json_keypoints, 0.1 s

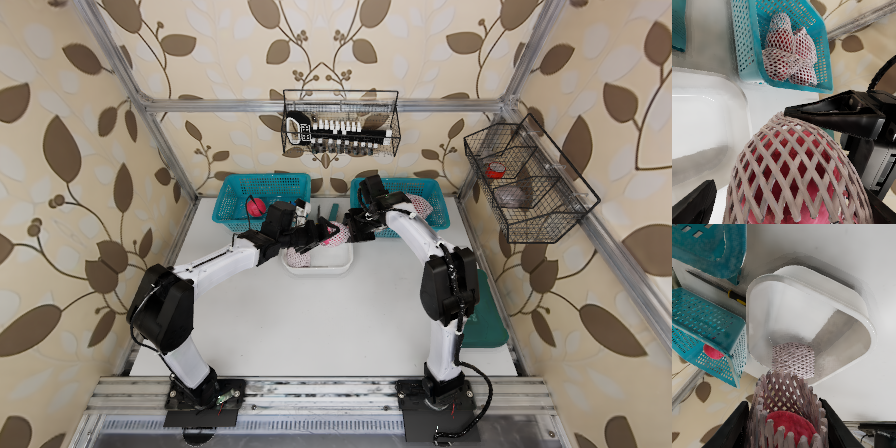R 419 -75 169, 23 52 -82, -89 -23 -39, 48. L 389 -13 196, 41 -75 -51, -13 -61 78, 93. Camera -126 -47 890, 63 1 -78, 0 -100 -1
{"right": {"points": [391.9, -137.2, 267.3, 449.8, -66.8, 182.1, 389.0, -82.5, 155.2]}, "left": {"points": [339.6, 77.4, 256.9, 381.7, -47.2, 239.9, 396.9, 21.4, 151.2]}}

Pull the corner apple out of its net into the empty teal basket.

{"right": {"points": [392.0, -137.1, 267.4, 445.1, -68.0, 180.0, 393.9, -81.2, 157.4]}, "left": {"points": [343.3, 71.5, 258.8, 385.3, -53.6, 243.7, 401.4, 14.6, 153.8]}}
